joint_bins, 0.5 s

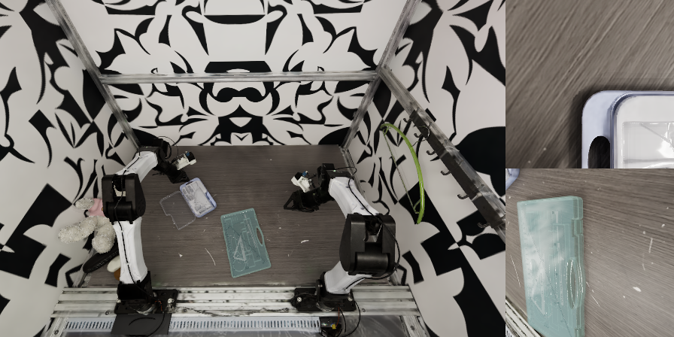R joints -2 92 67 -62 -42 -12, 291 -207 138, 6 66 -75, 20 -75 -64, 39. L joints 3 133 109 -52 24 54, 498 254 51, 21 -41 -89, -82 -57 7, 21. Camera -117 -59 889, 62 0 -78, -1 -100 0

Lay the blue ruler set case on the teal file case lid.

128 128 127 128 128 127 114 128 133 123 137 127 127 59
